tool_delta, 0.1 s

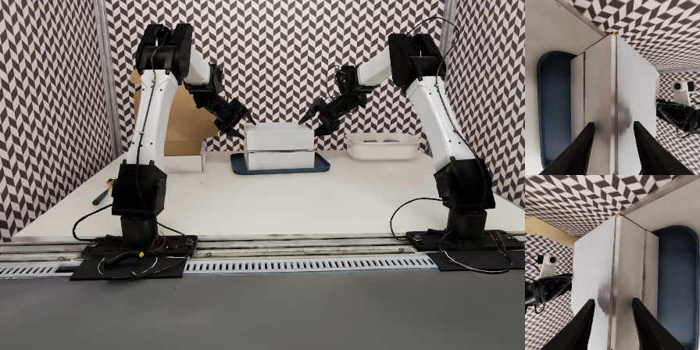R 142 219 1186, -74 58 34, 64 76 9, 48. L -49 218 1169, 63 61 48, 66 -75 9, 49. Camera 340, 0 30 95, 100 0 0

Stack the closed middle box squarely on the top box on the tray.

R477484512508491500499 L479518511490491502499
